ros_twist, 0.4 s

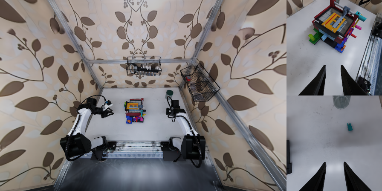R 285 -306 117, 49 3 -87, -15 -98 -11, 42. L 241 243 200, 29 -63 -72, -84 -52 12, 34. Camera -140 -64 896, 64 2 -77, 1 -100 -2

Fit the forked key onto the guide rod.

right_twist: {linear: {x: 0.177, y: -0.164, z: -0.136}, angular: {x: -0.28, y: 0.09, z: 0.17}}
right_gripper: {position: 0.042}
left_twist: {linear: {x: -0.047, y: 0.149, z: 0.012}, angular: {x: -0.16, y: -0.21, z: 0.45}}
left_gripper: {position: 0.035}
